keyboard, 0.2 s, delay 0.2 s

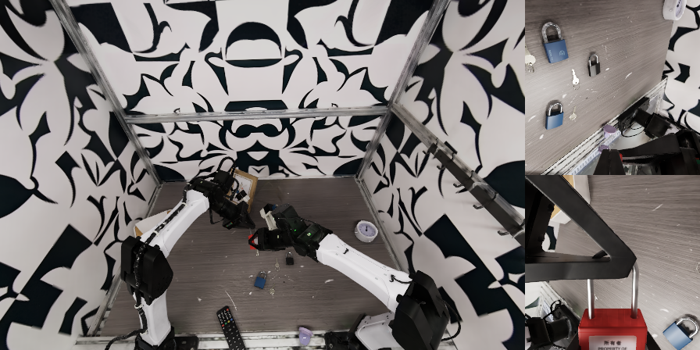R -35 670 331, -71 66 23, 70 66 27, 38. L -51 660 388, 70 70 -15, 71 -71 -1, 3. Camera 877, -1 72 70, 100 2 0

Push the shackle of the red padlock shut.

R> w1 j1 x38 L> f1 s1 l1 x3
